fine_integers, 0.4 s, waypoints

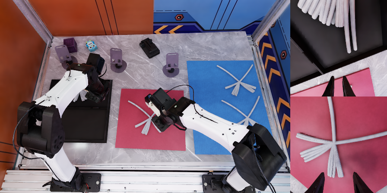R 250 -42 59, 13 21 -97, 68 -73 -7, 47. L 362 219 65, 6 -6 -100, 91 -41 8, 14. Camera 18 4 863, 40 3 -92, 1 -100 -2
24977,-4195,5873,-27752,-10770,-2969,4722,36202,21905,6515,25679,16541,247,1446

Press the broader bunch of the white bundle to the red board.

25819,-4615,7198,-26179,-10915,-4109,3474,33084,16116,7712,26227,12522,816,1416
